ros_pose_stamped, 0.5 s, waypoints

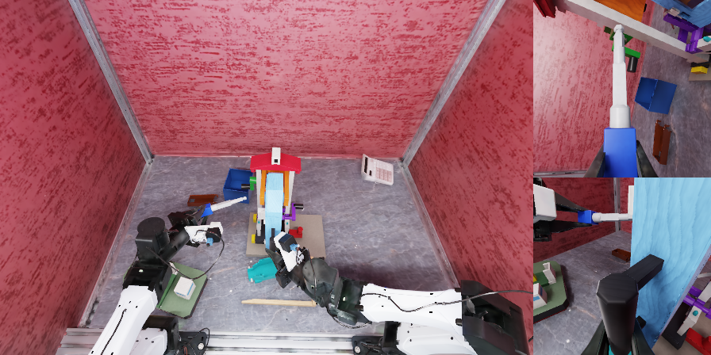R 207 23 200, 70 67 -24, 69 -72 1, 18. L 305 225 233, 87 -45 -21, -34 -22 -91, 24. Camera -122 37 898, 65 1 -76, 2 -100 1
right_pose: {position: {x: 0.2071, y: 0.0229, z: 0.2003}, orientation: {x: -0.730, y: -0.295, z: -0.573, w: 0.226}}
right_gripper: {position: 0.0179}
left_pose: {position: {x: 0.3045, y: 0.2248, z: 0.2334}, orientation: {x: -0.519, y: 0.581, z: -0.585, w: 0.226}}
left_gripper: {position: 0.0236}

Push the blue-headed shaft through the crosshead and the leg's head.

right_pose: {position: {x: 0.2073, y: 0.0231, z: 0.2002}, orientation: {x: -0.730, y: -0.294, z: -0.574, w: 0.227}}
right_gripper: {position: 0.0000}
left_pose: {position: {x: 0.3047, y: 0.2206, z: 0.3084}, orientation: {x: -0.314, y: 0.636, z: -0.642, w: 0.292}}
left_gripper: {position: 0.0000}
